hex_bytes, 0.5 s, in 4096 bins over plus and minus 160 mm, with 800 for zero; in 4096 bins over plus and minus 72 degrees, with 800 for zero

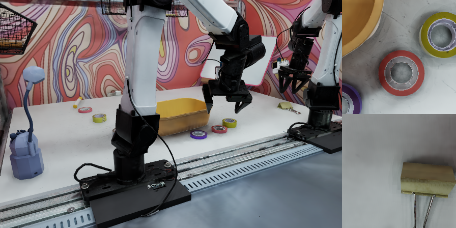R 462 237 985, -15 99 6, 94 12 33, 58. L 156 237 739, -3 91 42, 100 1 6, 79. Camera 320, 0 32 95, 100 0 0

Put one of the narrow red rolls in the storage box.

8008008008047FF7FD6388E68449F982782F81039F
